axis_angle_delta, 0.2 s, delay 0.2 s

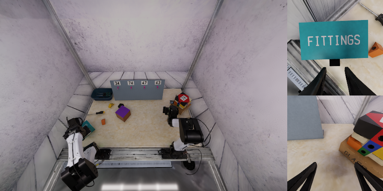R 392 -332 92, 87 -15 -46, -14 -99 7, 87. L 132 422 99, 26 31 -92, 76 -66 -1, 42. Camera -142 -67 893, 66 0 -75, 0 -100 0

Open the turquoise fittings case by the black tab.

right position: 0.0 0.0 0.0
left position: 0.8 1.1 -1.1; rotation: 0.58 -0.61 0.54 2.1; gripper: 4.2
